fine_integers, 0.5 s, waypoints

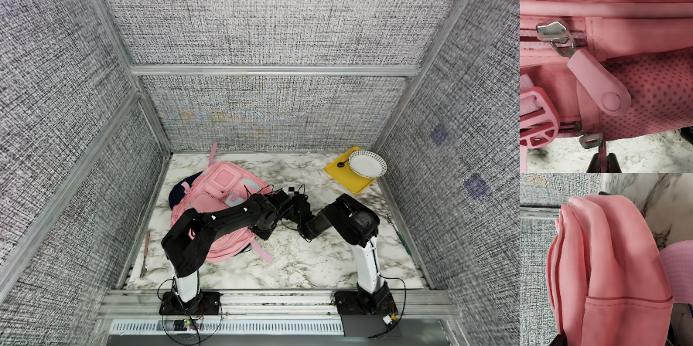R 387 35 67, 59 78 -21, -7 -21 -97, 54. L 245 37 79, 19 -5 -98, 80 -57 18, 5. Camera -127 65 886, 64 0 -77, 0 -100 0
38680,3531,6652,-17411,5163,-5082,5442,24474,3715,7866,26616,13833,2151,452

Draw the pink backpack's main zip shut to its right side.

38595,3525,6499,-17451,5184,-5113,8386,24746,3448,8015,26480,13772,2227,1976
